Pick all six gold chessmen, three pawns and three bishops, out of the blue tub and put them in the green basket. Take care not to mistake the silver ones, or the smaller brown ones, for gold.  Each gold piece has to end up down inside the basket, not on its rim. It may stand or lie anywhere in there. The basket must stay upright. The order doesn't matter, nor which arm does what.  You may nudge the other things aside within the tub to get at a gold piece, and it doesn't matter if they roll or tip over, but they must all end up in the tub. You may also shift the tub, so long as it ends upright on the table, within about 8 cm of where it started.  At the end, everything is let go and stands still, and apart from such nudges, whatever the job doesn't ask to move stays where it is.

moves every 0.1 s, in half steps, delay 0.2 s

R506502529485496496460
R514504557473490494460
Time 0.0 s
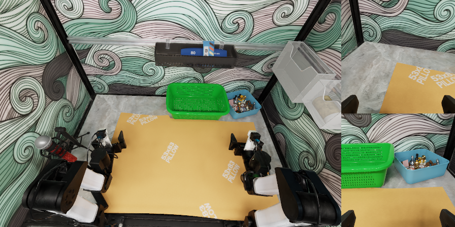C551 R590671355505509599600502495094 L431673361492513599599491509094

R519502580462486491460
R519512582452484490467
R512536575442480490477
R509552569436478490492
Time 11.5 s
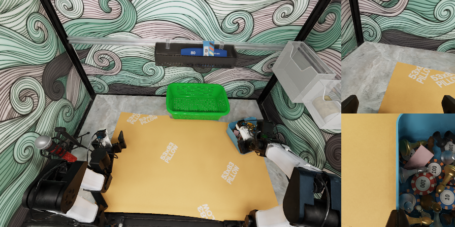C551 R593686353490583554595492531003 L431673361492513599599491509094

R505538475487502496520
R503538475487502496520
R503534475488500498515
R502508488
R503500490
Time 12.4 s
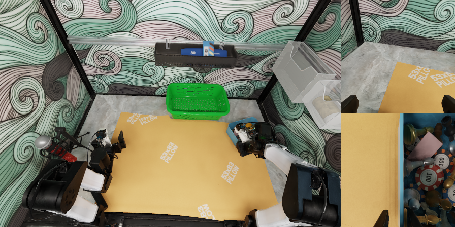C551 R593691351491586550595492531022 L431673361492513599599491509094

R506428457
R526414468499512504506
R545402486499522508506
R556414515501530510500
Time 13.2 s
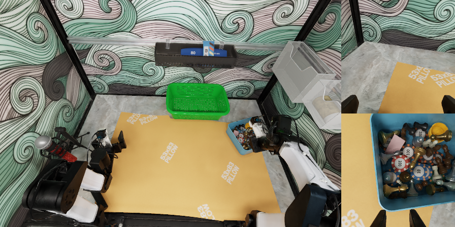C551 R602672346497586550598493518028 L431673361492513599599491509094

R529478522501520508500
R532472526505520505500
R532472526505518505500
R527476523505516505500
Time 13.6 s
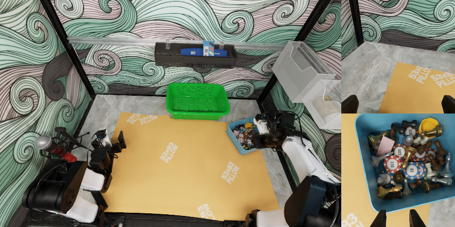C551 R605672348498588548600497509028 L431673361492513599599491509094

R525478523505514505500
R523478523504514503500
R523478523504514503500
R523478521504514503500
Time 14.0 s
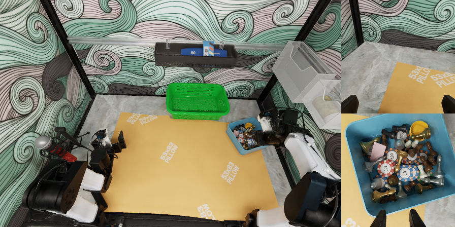C551 R608670350499588548600499503028 L431673361492513599599491509094

R519480518504510503500
R514484514504508501500
R512484515506506501500
R512484515506506501500
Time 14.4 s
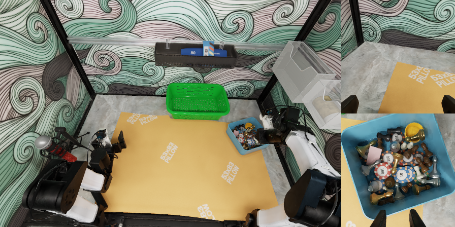C551 R610669351500588548600500499028 L431673361492513599599491509094

R510484515506504501500
R510486513506504501500
R505492509
R501496506
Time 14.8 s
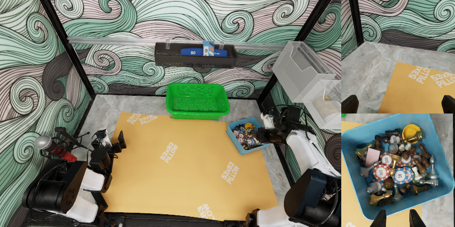C551 R611668352501588548600500497028 L431673361492513599599491509094

R499496506
R499496506
R499496506
R499498504
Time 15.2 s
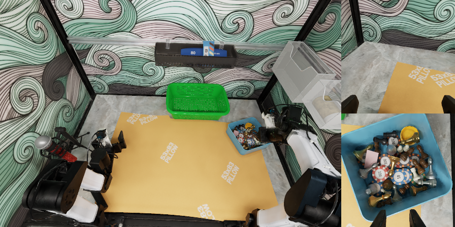C551 R611668352502587549600500496028 L431673361492513599599491509094

hold
hold
hold
hold
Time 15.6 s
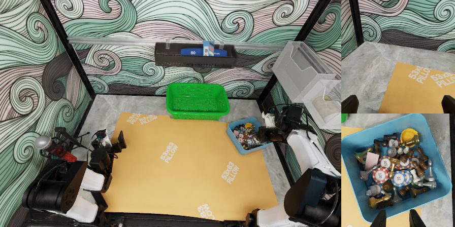C551 R611667353501587550600501496028 L431673361492513599599491509094

hold
R496516517488508502500
R492534533478516501500
R492548543468526502500
R485558538462528501500
R490562528460532499500
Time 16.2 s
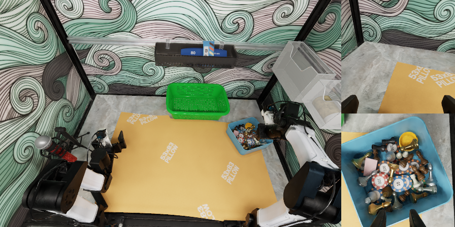C551 R611669358502588547600502493028 L431673361492513599599491509094

R494558519462532499500
R496548503467528498500
R498546488475520497500
R499540480479514497500
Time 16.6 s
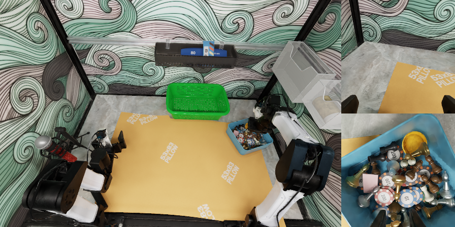C551 R609678367504595532598503481028 L431673361492513599599491509094

R500538482483510496500
R498538484485508496500
R498534486487506496500
R496530486489504495500
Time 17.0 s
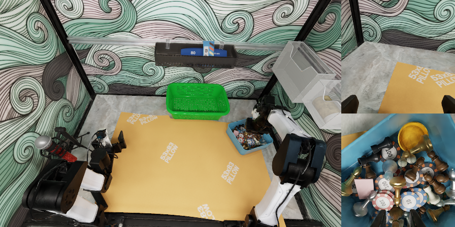C551 R609683368505597526596502473028 L431673361492513599599491509094

R498530488489502495500
R496532488489502495500
R496536486487502496500
R496530486489502495500
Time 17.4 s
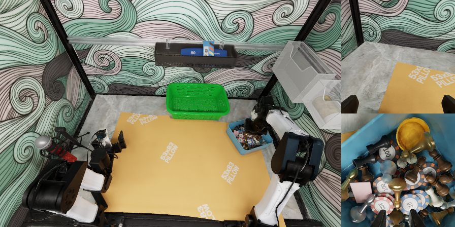C551 R609686368506597524596501471028 L431673361492513599599491509094

R496524484489502495500
R498518484491500495500
R498516484491500495500
R498516484491500495500
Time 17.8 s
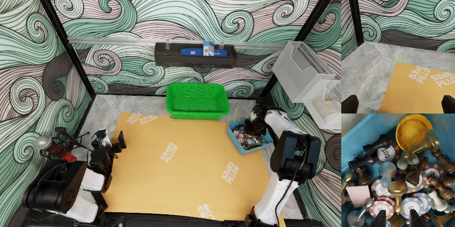C551 R609688368506597523595501470028 L431673361492513599599491509094

R496516482489500495500
R496516484492500497500
R498512486492500499500
R500508488
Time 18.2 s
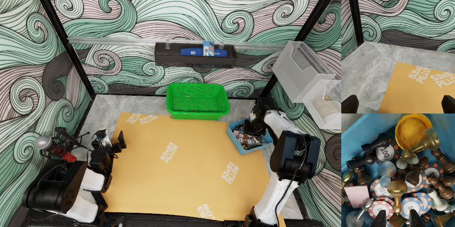C551 R609689368507597522595499470028 L431673361492513599599491509094

R501502492
R501500496
hold
hold
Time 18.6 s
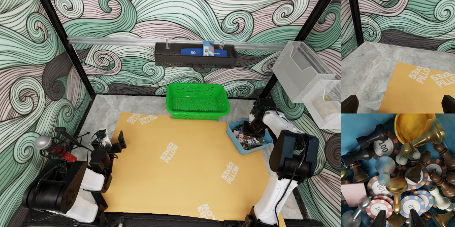C551 R608690366508598519595498470028 L431673361492513599599491509094

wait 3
R501506504
R499514504
R499528504
R501538504
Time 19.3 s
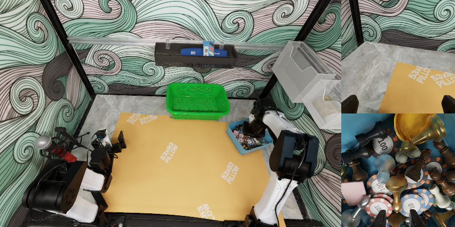C551 R608691366508598518595498470028 L431673361492513599599491509094

R501540506
R501534508
R502522512506500499500
R504516512506500499500
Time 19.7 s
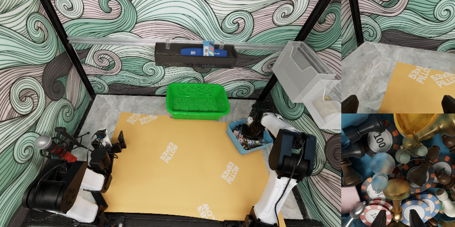C551 R608696365507598516595498470028 L431673361492513599599491509094

R503510510
R501508508
R501508506
R501508504
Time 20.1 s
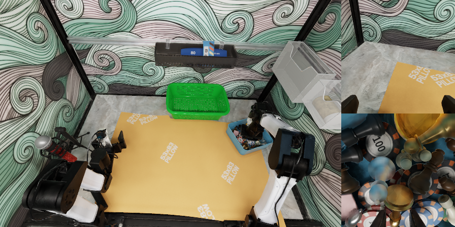C551 R608697366508598517595498470028 L431673361492513599599491509094

R501508504
R501508504
R501508504
R500508502
R498508500500498500472
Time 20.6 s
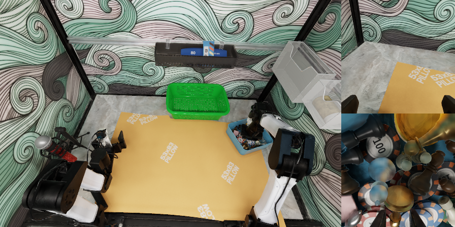C551 R608697366508598518595498470028 L431673361492513599599491509094

R498508498500498500472
R499508496498500498483
R499508494498500500483
R501506494498500500483
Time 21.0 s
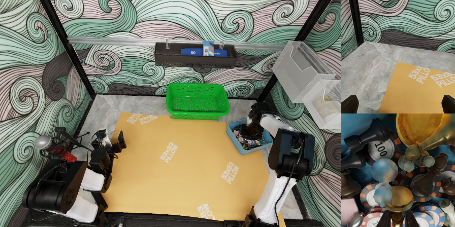C551 R608697367508598520595499470018 L431673361492513599599491509094

R501484494
R499462496
R502434498
R506406503
R513378510
R515366510
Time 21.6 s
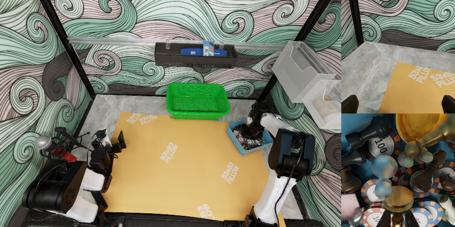C551 R608695367507598518595499470018 L431673361492513599599491509094

R512400496
R506442483494498501490
R498480472490498501490
R499484476492498501490
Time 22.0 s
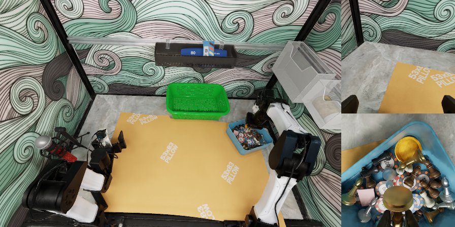C551 R611679372509597523595499470018 L431673361492513599599491509094

R500482488
R501482490
R503482494
R504480499
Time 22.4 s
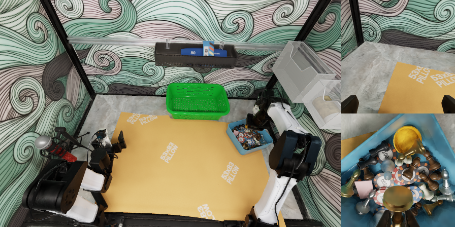C551 R610679369507598518595498470018 L431673361492513599599491509094

R504480503
R503482506
R501488504
R500490502
